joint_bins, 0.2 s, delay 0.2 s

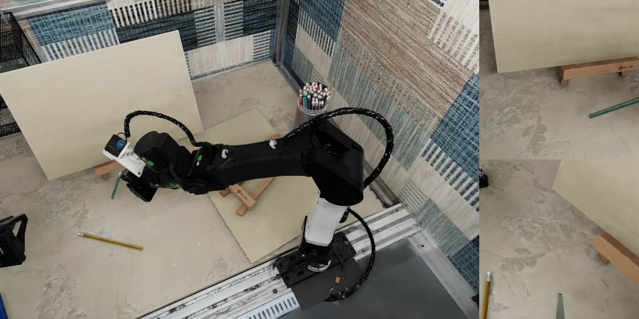R joints 54 89 60 -1 7 1, 298 59 192, 60 62 -50, 73 -69 2, 4. L joints 16 34 46 -44 35 9, 227 268 261, 82 -36 -44, -32 -93 17, 21. Camera -209 -4 863, 54 -24 -81, -40 -92 0

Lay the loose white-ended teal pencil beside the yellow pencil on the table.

128 129 129 129 128 128 7 128 128 128 128 128 128 55
